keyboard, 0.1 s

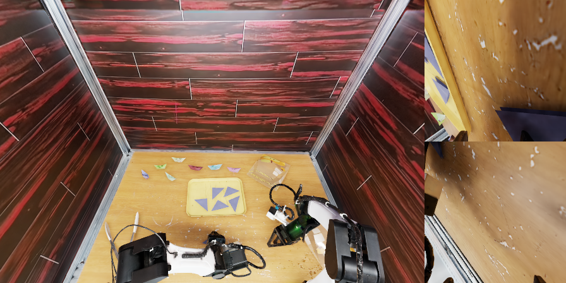R 236 818 235, -67 70 -24, 65 71 27, 57. L -2 857 269, -8 66 74, -12 73 -67, 35. Camera 888, -1 71 70, 100 1 0

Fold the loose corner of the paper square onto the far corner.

R> d3 s1 x1
